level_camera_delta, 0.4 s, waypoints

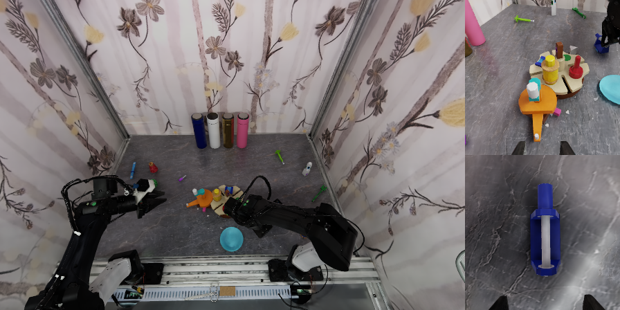R 126 810 307, 35 90 25, 58 0 -82, 54. L -261 665 350, 83 39 41, 42 7 -91, 25. Camera 877, 0 77 64, 100 0 0

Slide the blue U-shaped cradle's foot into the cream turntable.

R511530507499499500501 L500500500500500500501
